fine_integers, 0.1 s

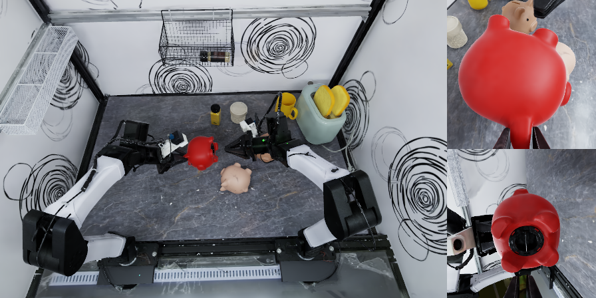R 305 -50 211, 8 95 -29, -6 -28 -96, 9. L 285 108 197, 25 -76 -60, -95 -30 -1, 21. Camera -109 -23 915, 51 -1 -86, -3 -100 0
30523,-4965,21058,-18589,1084,-301,860,28472,10835,19679,19540,-14330,9794,2122

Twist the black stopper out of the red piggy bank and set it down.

30929,-4009,21236,-18410,988,-384,895,28399,10460,20658,19082,-14442,10020,0
